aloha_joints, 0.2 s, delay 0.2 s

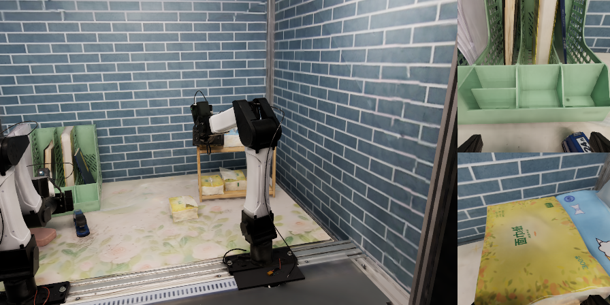R joints 18 88 67 -5 31 14, 464 -249 252, 89 -26 -38, -28 -96 0, 70. L joints -1 87 13 62 -5 -2, 367 314 105, 97 7 -22, 8 -100 1, 93. Camera -765 -41 581, 93 -21 -30, -23 -97 -1
[-0.024, 1.524, 0.223, 1.083, -0.086, -0.028, 1.00, 0.314, 1.535, 1.173, -0.087, 0.540, 0.243, 0.75]

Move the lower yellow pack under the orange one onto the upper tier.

[-0.024, 1.524, 0.223, 1.083, -0.086, -0.028, 1.00, 0.310, 1.560, 1.181, -0.072, 0.554, 0.251, 0.51]
